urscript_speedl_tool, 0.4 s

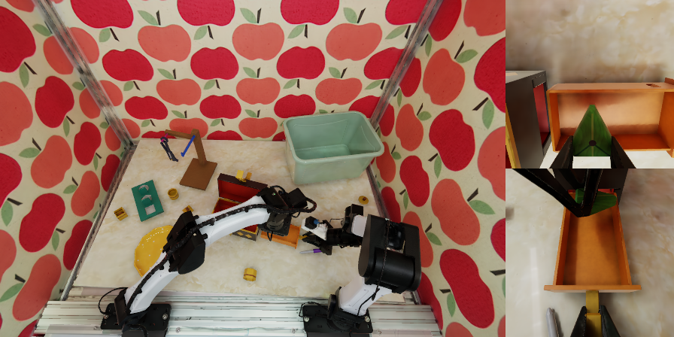R 181 854 332, -75 63 21, 29 2 96, 14. L 67 822 357, 6 98 17, 96 -1 -29, 33. Camera 885, -1 79 61, 100 1 0

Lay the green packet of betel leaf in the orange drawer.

speedl(in_tool([0.000, 0.000, 0.000, 0.00, 0.00, 0.00]), a=5) # right
rq_move(255) # right
speedl(in_tool([-0.001, 0.000, 0.002, 0.00, 0.00, 0.00]), a=5) # left
rq_move(255) # left
